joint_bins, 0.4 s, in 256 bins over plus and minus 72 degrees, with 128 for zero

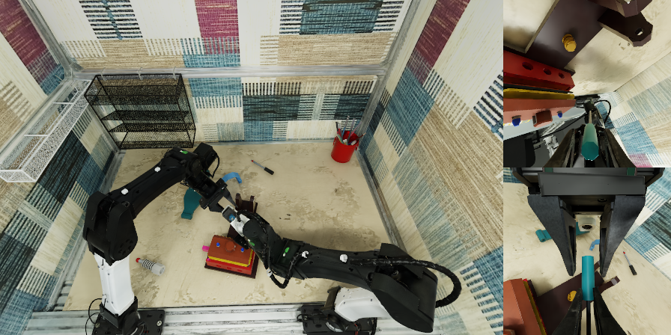R joints 59 73 33 16 27 -14, 261 -26 167, 80 45 -39, 59 -70 40, 13. L joints -30 114 100 -71 45 -63, 287 1 175, -30 -64 -70, 58 -71 40, 31. Camera -122 -65 881, 63 0 -77, -3 -100 -2

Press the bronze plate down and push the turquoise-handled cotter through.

128 128 128 128 128 128 0 128 128 128 128 128 128 0
